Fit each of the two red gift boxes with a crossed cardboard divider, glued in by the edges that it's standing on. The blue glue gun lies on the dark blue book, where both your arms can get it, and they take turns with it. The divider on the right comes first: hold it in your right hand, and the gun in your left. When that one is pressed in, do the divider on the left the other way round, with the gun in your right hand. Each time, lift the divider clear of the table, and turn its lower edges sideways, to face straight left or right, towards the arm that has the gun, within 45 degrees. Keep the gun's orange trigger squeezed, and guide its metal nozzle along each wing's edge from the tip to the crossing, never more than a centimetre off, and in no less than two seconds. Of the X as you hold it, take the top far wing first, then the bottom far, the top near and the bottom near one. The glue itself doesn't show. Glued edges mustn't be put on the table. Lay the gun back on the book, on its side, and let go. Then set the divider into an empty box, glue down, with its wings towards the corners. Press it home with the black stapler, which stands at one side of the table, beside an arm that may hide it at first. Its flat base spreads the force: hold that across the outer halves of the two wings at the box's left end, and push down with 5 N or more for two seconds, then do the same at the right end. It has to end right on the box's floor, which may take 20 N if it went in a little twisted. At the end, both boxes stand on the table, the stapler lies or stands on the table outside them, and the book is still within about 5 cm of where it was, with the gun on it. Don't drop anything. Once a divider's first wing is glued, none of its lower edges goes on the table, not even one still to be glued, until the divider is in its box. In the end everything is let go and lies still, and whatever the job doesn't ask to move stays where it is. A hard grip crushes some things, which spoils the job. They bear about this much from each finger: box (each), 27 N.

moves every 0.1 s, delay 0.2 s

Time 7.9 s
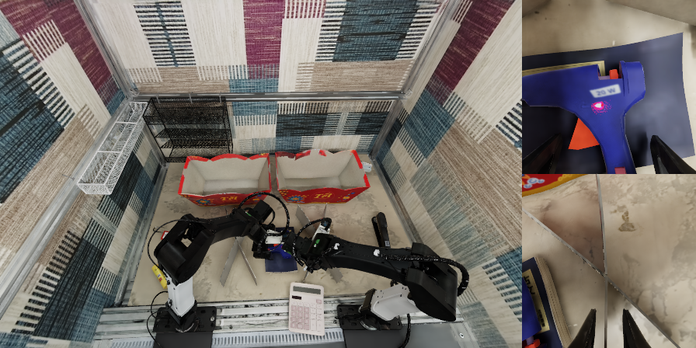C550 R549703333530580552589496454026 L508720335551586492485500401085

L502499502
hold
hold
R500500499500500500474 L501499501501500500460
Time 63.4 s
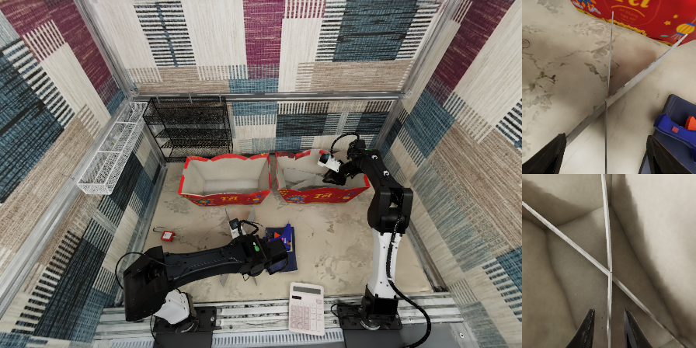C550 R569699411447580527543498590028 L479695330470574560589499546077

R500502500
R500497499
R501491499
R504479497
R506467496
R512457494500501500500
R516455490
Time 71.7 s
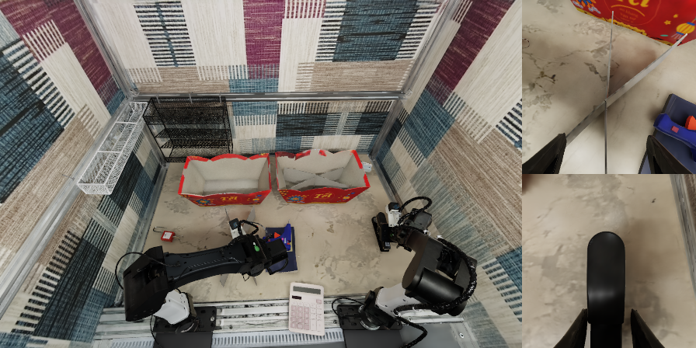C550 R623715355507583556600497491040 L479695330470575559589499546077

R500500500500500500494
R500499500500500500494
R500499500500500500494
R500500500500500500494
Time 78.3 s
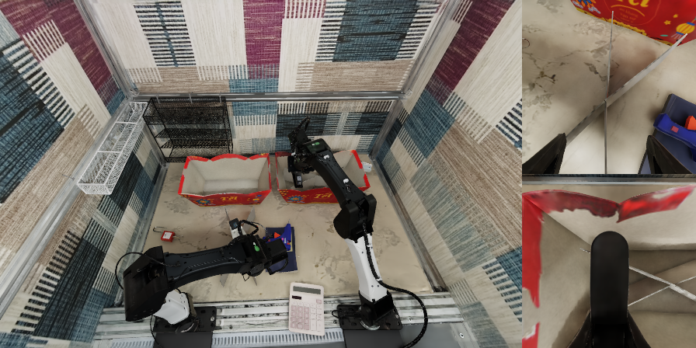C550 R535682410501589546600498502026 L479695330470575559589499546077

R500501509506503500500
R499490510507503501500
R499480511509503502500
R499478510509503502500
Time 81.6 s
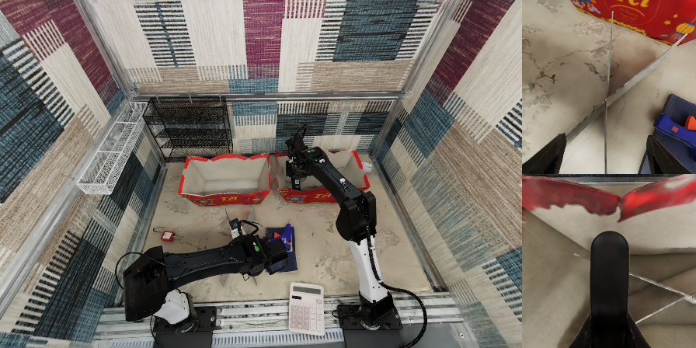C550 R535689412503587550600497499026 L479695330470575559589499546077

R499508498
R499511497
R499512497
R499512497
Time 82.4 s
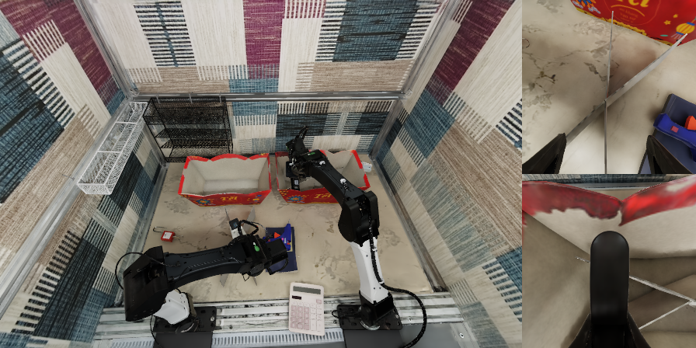C550 R535690413501585553600499499026 L479695330470575559589499546077

R500512495
R500511496
R500511496
R500511496
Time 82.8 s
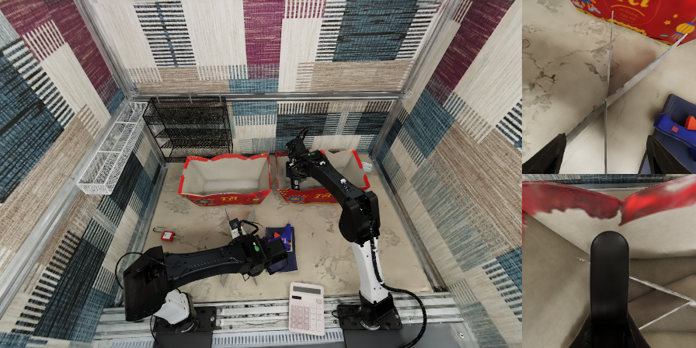C550 R535690413501585553600499499026 L479695330470575559589499546077

R500511496497500500500
R500510496497499500500
R500510496497499499500
R500510497497499499500
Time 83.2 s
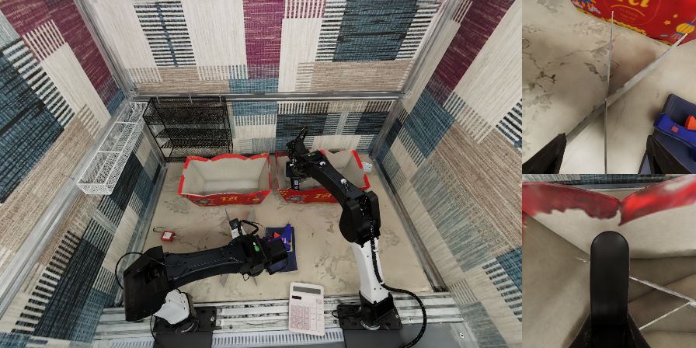C550 R535690413501584554600500498026 L479695330470575559589499546077

R500510497497499499500
R501509497497500499500
R501509497497500499500
R501509497497500499500
R500509497497500499500
R500509497497500499500
R501508497
R501508497
R501508497
R500508497
R500508497
R501508497
R501507497
R500507497
R501508497
R501507497
R501507497
R500512500
R499516502
R499515502
R499515502
R500515502
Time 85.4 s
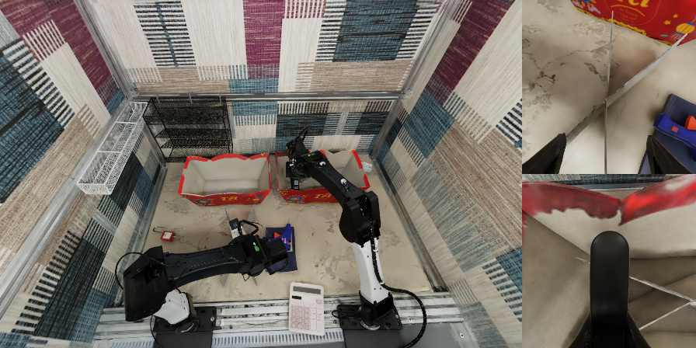C550 R535690413501584554600500498026 L479695330470575559589499546077

R500515502
R500515502
R500515502
R499515502
R500515502
R500515502
R500515502
R500515502
R500515502
R500515502
R500515502
R499515502
R500515502
R500515502
R500515502
R500515502
R500515502
R500515502
R500515502
R500515502
R500515502
R500515502
R500515502
R500515502
R500515502
R500503500501500501500
R500491499504500502500
R501482499506500502500
R500472500507500503500
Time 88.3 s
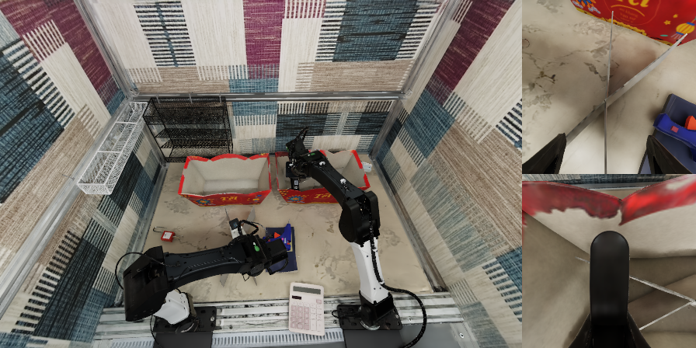C550 R535691413501584554600500498026 L479695330470575559589499546077

R500473500506500502500
R500473500506500502500
R500473500506499502500
R500473500506499502500
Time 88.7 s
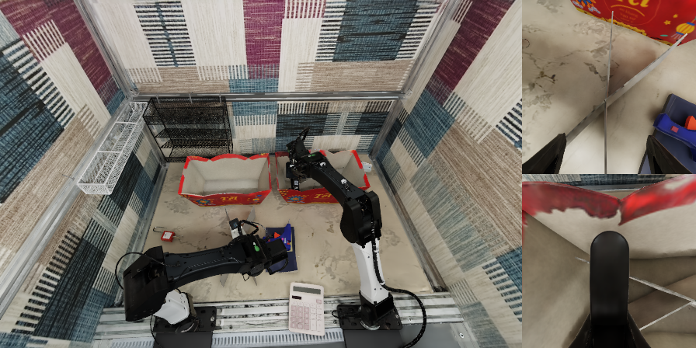C550 R535691413501584554600500498026 L479695330470575559589499546077

R500473500506500502500
R500473500506500502500
R500474500505500502500
R500475501505500502500
R499475503506500502500
R498476506507500502500
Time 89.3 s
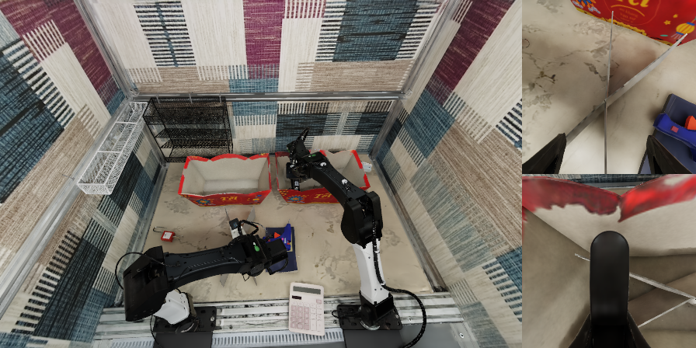C550 R535691411501585553600500499026 L479695330470575559589499546077

R497476509508500503500
R497479510508500503500
R502483510507500502500
R507488510505500502500
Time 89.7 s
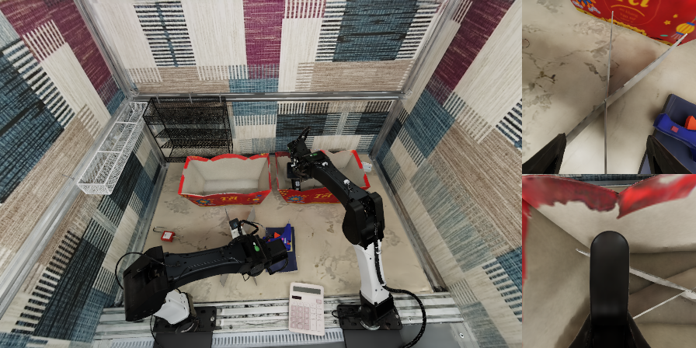C550 R535688410500585553600501499026 L479695330470575559589499546077

R521493508
R533498506501500500500
R545500505500500499500
R550498507500500498500
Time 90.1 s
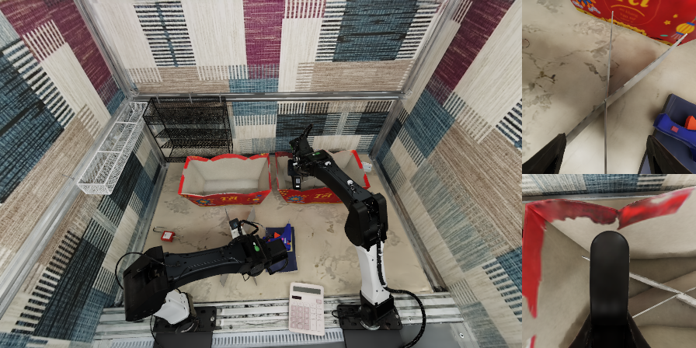C550 R537684411498583556600503500026 L479695330470575559589499546077

R542498507
R539498506500498499500
R538499504
R537500504499497500500
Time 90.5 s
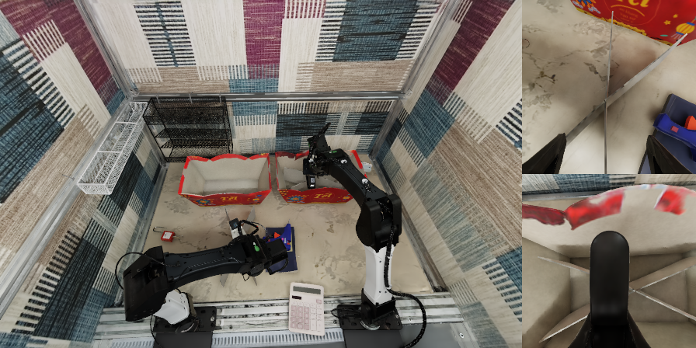C550 R551684411501584555600501497026 L479695330470575559589499546077

R541501503
R542501503499497499500
R539502502498497499500
R539501502498497499500
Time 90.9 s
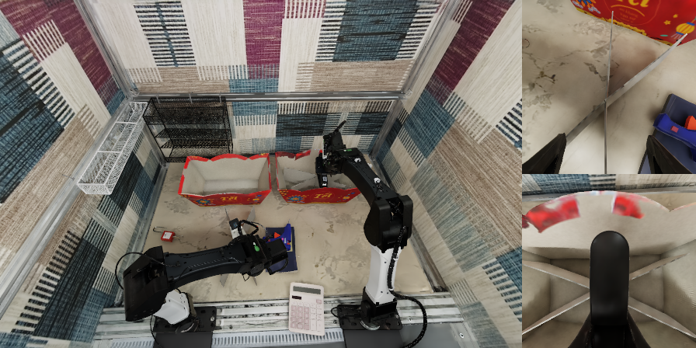C550 R566683412502584554600500496026 L479695330470575559589499546077

R540502501497497499500
R535502500497497499500
R530506500498497500500
R523510502499496500500
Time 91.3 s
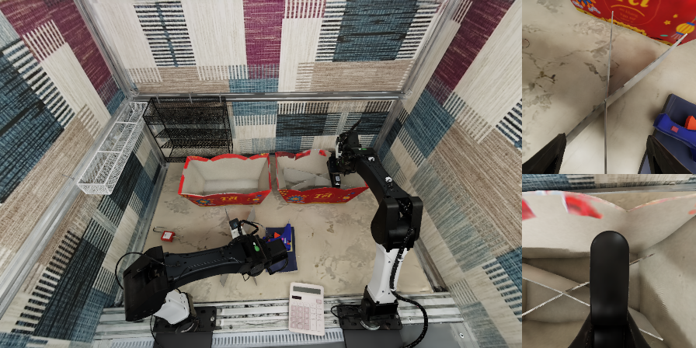C550 R577683412503585553600499496026 L479695330470575559589499546077

R513510502499496501500
R506516502500496501500
R502519503500497501500
R500517504
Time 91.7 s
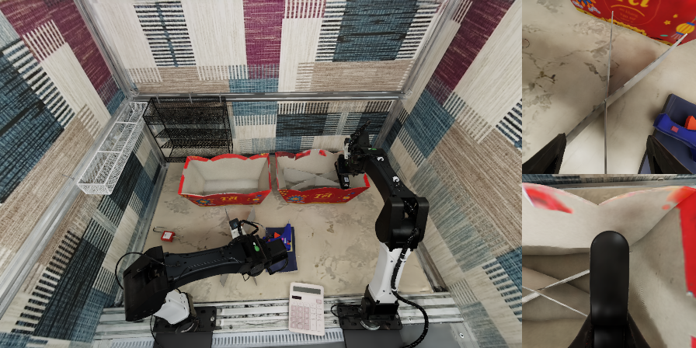C550 R586684411503586551600498497026 L479695330470575559589499546077

R501514505
R501512507
R501515506
R501514505
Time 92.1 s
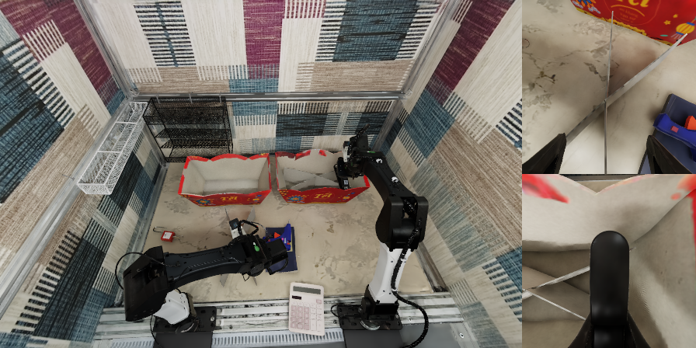C550 R586688411503586550600498498026 L479695330470575559589499546077

R501514505
R501515505
R501516504
R501515502
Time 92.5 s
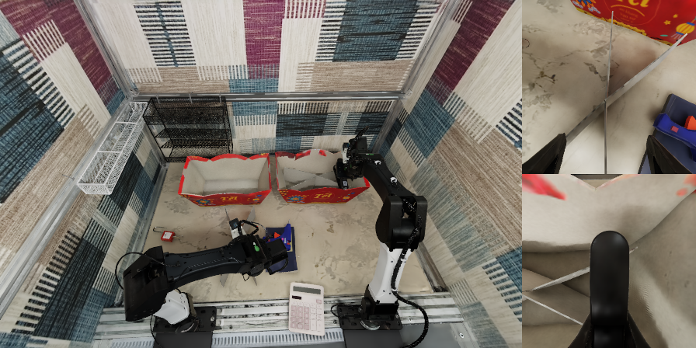C550 R586690411503586551600498498026 L479695330470575559589499546077

R501515501
R501514500
R501514500
R501514499497499501500
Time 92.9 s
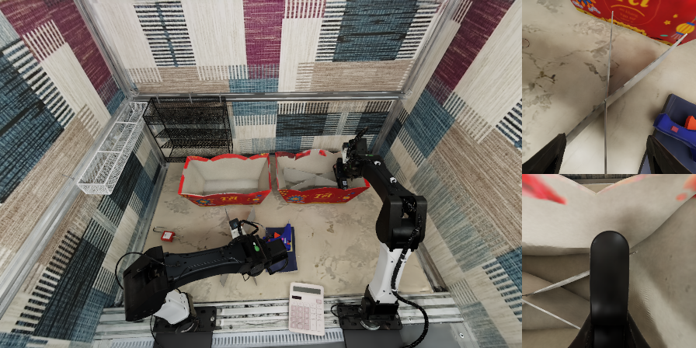C550 R586691412503585553600498498026 L479695330470575559589499546077

R501513499
R501513499
R501513499
R501513499
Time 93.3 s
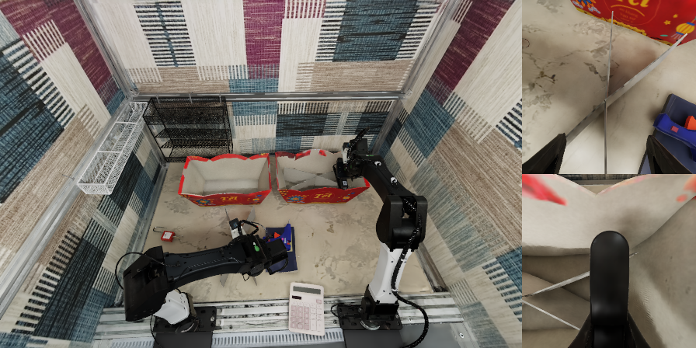C550 R587691412502585553600499499026 L479695330470575559589499546077

R500512499
R500512499
R500512498
R500511498
R500511498
R500511498
R500511498
R500511497497500500500
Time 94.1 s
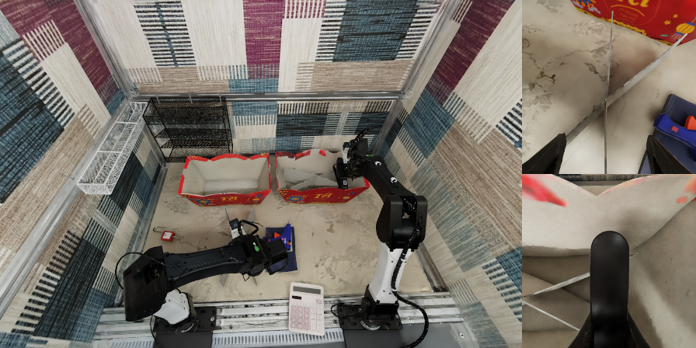C550 R587691413501584554600499499026 L479695330470575559589499546077

R500511497497501500500
R500511496497501500500
R500511496497501500500
R500513498496501500500
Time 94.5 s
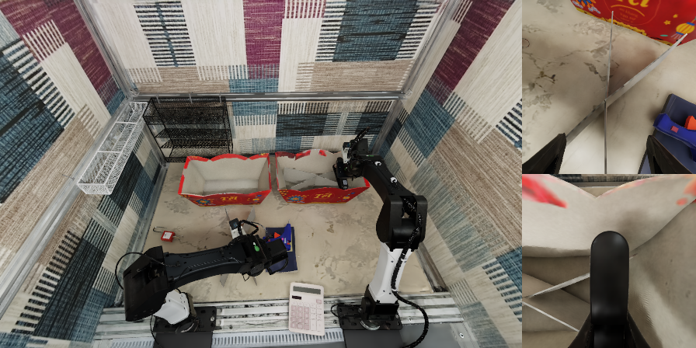C550 R587691413501584554600499500026 L479695330470575559589499546077

R500514501496501500500
R500515502496501500500
R500514501496501500500
R500514498496501500500
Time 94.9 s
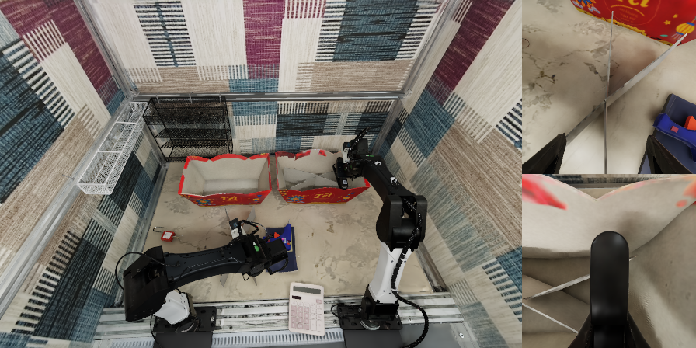C550 R587691414501584555600499500026 L479695330470575559589499546077

R500514497495501500500
R500514497495501500500
R499514497495501500500
R499514496495501500500
R499513495495501500500
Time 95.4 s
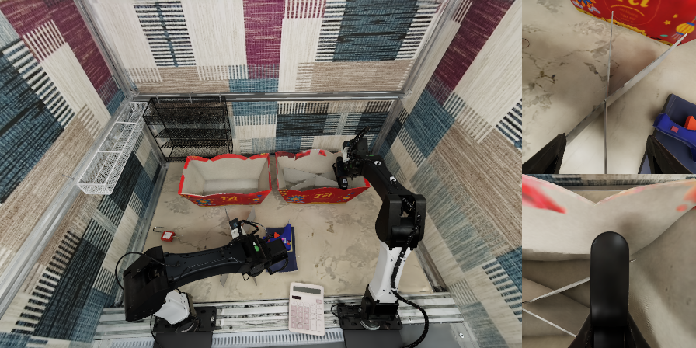C550 R587691415501583555600499500026 L479695330470575559589499546077

R499513495495501500500
R499513495495501500500
R499513495495501500500
R499513495495501500500
R499513495495501500500
R499513495495501500500
R500513495495501500500
R499513495495501500500
R499513495495501500500
R499513495495501500500
R499513495495501500500
R499513495495501500500
R499513495495501500500
R499513495495501500500
R499513495495501500500
R500513495495501500500
R499513495495501500500
R499513495495501500500
R499513494495501500500
R499513494495501500500
R500502497498501500500
R500492500501501500500
R500482500503501500500
R500472500505501500500
R500473500505501500500
R500474500505501500500
R500474500505501500500
R500474500505501500500
R500474500505501500500
R500474500505501500500
R500474500505501500500
R500475500504501500500
R500476500504501500500
R500477501505500500500
R501478504506500499500
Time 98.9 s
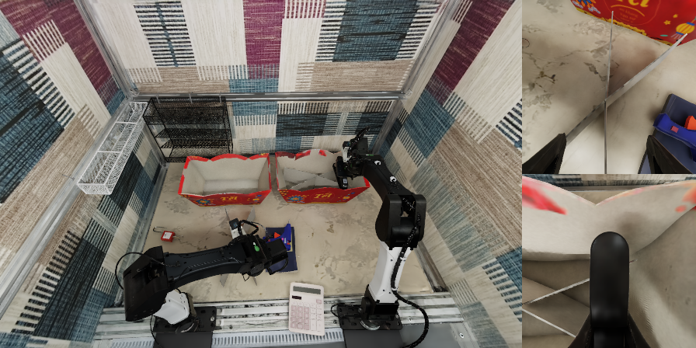C550 R587691414501584555600499499026 L479695330470575559589499546077

R501480506506500499500
R501480507505500499500
R501482506503500499500
R497474498
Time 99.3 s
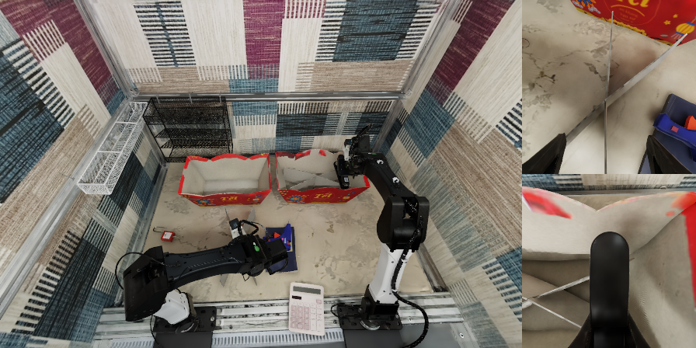C550 R587687414501583556600500499026 L479695330470575559589499546077

R494468491501500500500
R488470479501501500500
R480472470502501500500
R475478465
